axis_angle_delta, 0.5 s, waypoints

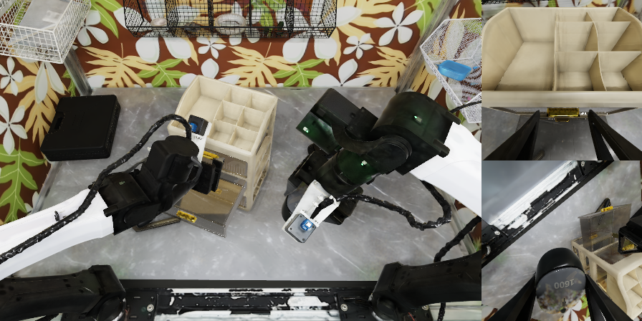R 122 -100 268, 9 32 -94, 58 75 31, 62. L 266 91 214, 81 -34 -49, -39 -92 -1, 70. Camera -149 17 761, 60 0 -80, 0 -100 0

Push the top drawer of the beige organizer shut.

right position: 1.5 4.9 -0.4; rotation: -0.02 0.22 0.97 4.2; gripper: 2.1
left position: -2.8 3.9 0.5; rotation: 0.65 0.66 0.36 2.5; gripper: 7.0
